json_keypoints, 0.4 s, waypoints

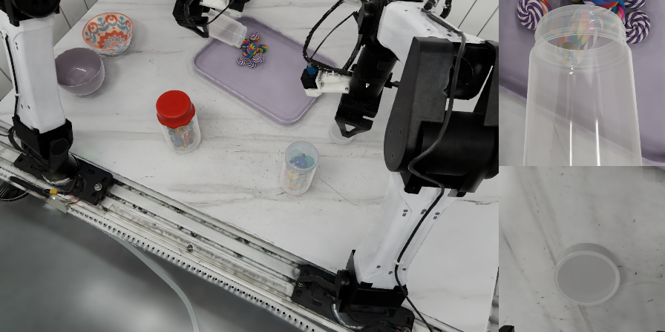R 335 -181 72, -2 1 -100, 100 9 -2, 81. L 432 198 87, 26 -16 -95, -95 -20 -23, 54. Camera -134 -173 681, 41 19 -89, 42 -91 0
{"right": {"points": [336.9, -182.6, 192.0, 284.6, -185.9, 72.9, 384.9, -177.1, 71.2]}, "left": {"points": [401.0, 216.2, 201.4, 396.9, 190.3, 78.6, 467.3, 204.9, 95.4]}}

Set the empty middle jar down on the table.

{"right": {"points": [332.3, -183.2, 203.8, 280.8, -188.3, 84.2, 381.8, -179.9, 83.3]}, "left": {"points": [393.5, 194.1, 215.3, 385.5, 196.0, 90.7, 452.5, 203.6, 105.7]}}
